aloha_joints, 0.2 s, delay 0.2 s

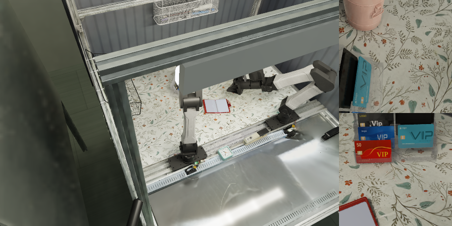R joints 37 70 23 20 -4 -2, 265 -92 90, 67 60 -44, 66 -75 0, 0. L joints -19 104 91 -40 24 10, 403 105 174, 40 -56 -73, -65 -73 20, 30. Camera -483 624 1173, 55 -24 -80, -40 -91 0
[-0.323, 1.821, 1.596, -0.691, 0.415, 0.182, 0.40, 0.642, 1.216, 0.409, 0.348, -0.075, -0.035, 0.00]

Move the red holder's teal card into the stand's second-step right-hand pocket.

[-0.317, 1.812, 1.574, -0.696, 0.430, 0.189, 0.41, 0.642, 1.216, 0.409, 0.348, -0.075, -0.035, 0.00]
